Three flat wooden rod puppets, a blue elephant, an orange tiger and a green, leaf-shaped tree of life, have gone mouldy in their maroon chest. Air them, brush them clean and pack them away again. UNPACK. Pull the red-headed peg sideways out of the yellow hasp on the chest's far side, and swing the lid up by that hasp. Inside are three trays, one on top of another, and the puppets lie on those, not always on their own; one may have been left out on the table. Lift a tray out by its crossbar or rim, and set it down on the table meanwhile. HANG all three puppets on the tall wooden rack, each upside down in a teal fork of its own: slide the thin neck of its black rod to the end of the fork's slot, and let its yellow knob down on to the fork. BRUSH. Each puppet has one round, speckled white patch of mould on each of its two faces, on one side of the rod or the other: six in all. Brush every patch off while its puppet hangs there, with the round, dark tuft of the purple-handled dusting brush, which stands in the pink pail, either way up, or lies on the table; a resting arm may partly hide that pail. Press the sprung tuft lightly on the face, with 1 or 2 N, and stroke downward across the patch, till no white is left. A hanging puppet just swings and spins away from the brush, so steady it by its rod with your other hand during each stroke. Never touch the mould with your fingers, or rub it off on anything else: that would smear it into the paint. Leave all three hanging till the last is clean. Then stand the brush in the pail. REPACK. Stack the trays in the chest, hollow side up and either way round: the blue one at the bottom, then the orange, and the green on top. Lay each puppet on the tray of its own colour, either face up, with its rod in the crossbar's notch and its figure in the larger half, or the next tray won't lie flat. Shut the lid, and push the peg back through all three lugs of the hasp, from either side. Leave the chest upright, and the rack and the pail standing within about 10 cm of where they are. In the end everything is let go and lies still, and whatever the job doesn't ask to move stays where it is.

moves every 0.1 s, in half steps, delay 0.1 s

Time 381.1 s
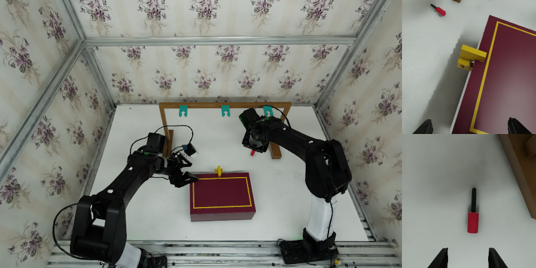C552 R562705395515592536591501458038 L496691353575563518537482409070

R504502487496508492500 L448456492508458507500
R505500491498504493500 L446456493510454507500
R502498494498502493500 L446460491508454509500
R502498494498502493500 L445466487506452508500
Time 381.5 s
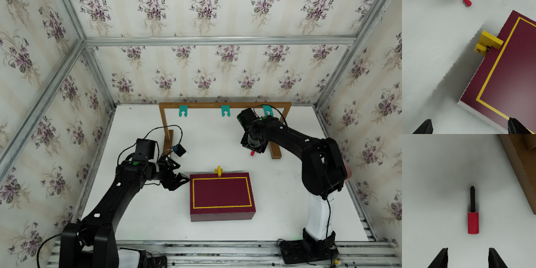C552 R562707394517593533589500455038 L486689351565568533558484420070

L443466488506452508500
L441468487506452508500
R503506499 L442468485506452508500
R502508501 L442470485506452508500
